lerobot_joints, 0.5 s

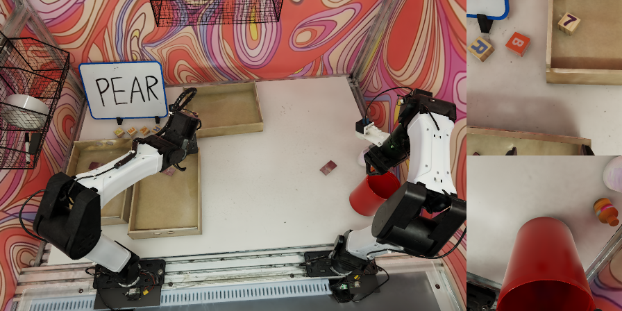R joints -25 83 79 -85 0 -54, 219 -412 180, 2 -1 -100, 47 -88 2, 59. L joints -33 91 60 -22 -26 -28, 376 150 129, 68 8 -73, 10 -99 -2, 39. Camera -136 -4 870, 51 -1 -86, -5 -100 -2
{"right_j1.pos": -25.4, "right_j2.pos": 83.3, "right_j3.pos": 79.2, "right_j4.pos": -84.6, "right_j5.pos": 0.5, "right_j6.pos": -54.1, "right_grip.pos": 60, "left_j1.pos": -32.7, "left_j2.pos": 90.7, "left_j3.pos": 60.1, "left_j4.pos": -22.4, "left_j5.pos": -26.3, "left_j6.pos": -28.4, "left_grip.pos": 39}

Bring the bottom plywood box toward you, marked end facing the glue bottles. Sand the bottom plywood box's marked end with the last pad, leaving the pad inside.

{"right_j1.pos": -7.9, "right_j2.pos": 98.7, "right_j3.pos": 84.8, "right_j4.pos": -75.5, "right_j5.pos": 0.3, "right_j6.pos": -44.2, "right_grip.pos": 86, "left_j1.pos": -22.8, "left_j2.pos": 107.3, "left_j3.pos": 76.4, "left_j4.pos": -18.6, "left_j5.pos": -18.3, "left_j6.pos": -19.8, "left_grip.pos": 40}
